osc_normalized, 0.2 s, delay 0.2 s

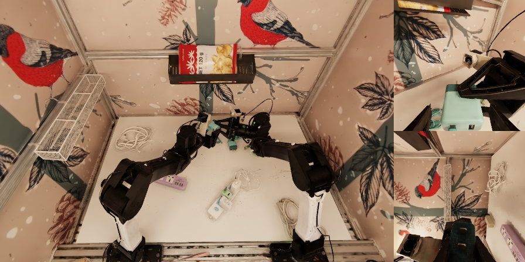R 463 -23 230, 28 96 3, 2 2 -100, 28. L 447 0 230, 77 -63 -15, -62 -78 10, 67. Camera -119 68 882, 64 0 -77, -1 -100 -1

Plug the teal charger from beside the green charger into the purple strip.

[0.000, 0.000, 0.000, 0.000, 0.000, 0.000, 1.00, 0.000, 0.003, 0.000, 0.000, 0.000, 0.000, -0.42]
